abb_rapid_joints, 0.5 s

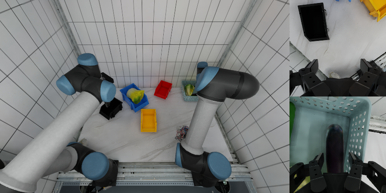R joints -200 -58 93 -121 -105 63, 617 -451 71, -16 -23 -96, -97 -12 19, 52. L joints -203 -116 116 -88 -89 18, 325 314 320, -2 2 -100, -65 -76 0, 85. Camera -133 56 898, 65 0 -76, 0 -100 -1
T_ROB_R: MoveAbsJ [-199.7,-57.6,92.7,-121.0,-105.5,62.7], vmax, fine, tool0;
T_ROB_R: g_MoveTo 52.0;
T_ROB_L: MoveAbsJ [-203.0,-116.3,115.8,-87.8,-89.4,17.7], vmax, fine, tool0;
T_ROB_L: g_MoveTo 85.0;

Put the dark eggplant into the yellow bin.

T_ROB_R: MoveAbsJ [-199.4,-56.9,93.2,-122.0,-105.6,62.7], vmax, fine, tool0;
T_ROB_R: g_MoveTo 52.2;
